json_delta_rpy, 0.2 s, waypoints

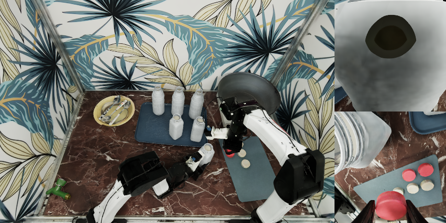R 283 -217 146, -6 -2 -100, 95 -30 -5, 44. L 273 -121 49, 60 -79 -13, -79 -61 -1, 48. Camera -97 51 884, 61 -1 -79, 0 -100 1

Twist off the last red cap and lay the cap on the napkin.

{"right": {"position": {"x": 3.3, "y": -17.1, "z": -21.4}, "rotation": {"roll": 0.7, "pitch": -2.9, "yaw": -10.9}, "grip": 0.00}, "left": {"position": {"x": 3.0, "y": -2.8, "z": 44.6}, "rotation": {"roll": -5.1, "pitch": -3.1, "yaw": -0.3}, "grip": 0.05}}
